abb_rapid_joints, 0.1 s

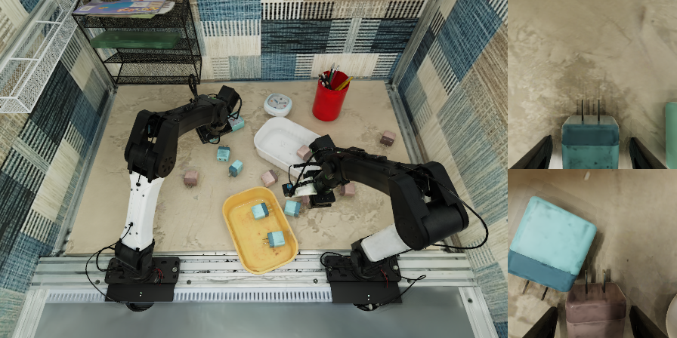R joints 23 83 40 -37 -13 -77, 215 -178 22, 6 26 -96, 98 16 10, 61. L joints -26 131 100 -44 -24 -54, 472 144 22, 38 25 -89, 52 -86 -2, 66. Camera -184 -19 860, 52 1 -86, -1 -100 -2
T_ROB_R: MoveAbsJ [22.6,82.7,39.9,-37.2,-12.9,-76.9], vmax, fine, tool0;
T_ROB_R: g_MoveTo 61.1;
T_ROB_L: MoveAbsJ [-26.4,130.8,100.4,-44.2,-23.6,-54.2], vmax, fine, tool0;
T_ROB_L: g_MoveTo 66.3;

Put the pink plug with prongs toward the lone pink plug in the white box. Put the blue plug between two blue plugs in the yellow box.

T_ROB_R: MoveAbsJ [22.2,82.8,39.8,-37.0,-12.7,-76.8], vmax, fine, tool0;
T_ROB_R: g_MoveTo 60.9;
T_ROB_L: MoveAbsJ [-26.4,130.7,99.8,-43.4,-23.5,-54.8], vmax, fine, tool0;
T_ROB_L: g_MoveTo 66.9;
